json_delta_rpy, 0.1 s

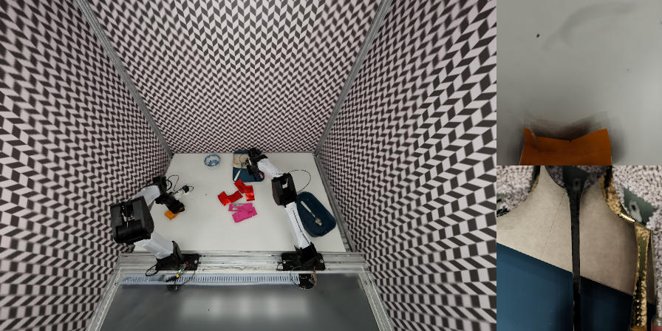R 547 -75 24, 38 13 -91, 31 -95 -1, 31. L 286 373 36, 14 -15 -98, -68 -73 1, 77. Camera -112 -53 899, 63 1 -78, 0 -100 -1

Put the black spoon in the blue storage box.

{"right": {"position": {"x": 0.3, "y": 0.6, "z": -2.5}, "grip": 0.35}, "left": {"position": {"x": -0.9, "y": 0.2, "z": 2.3}}}
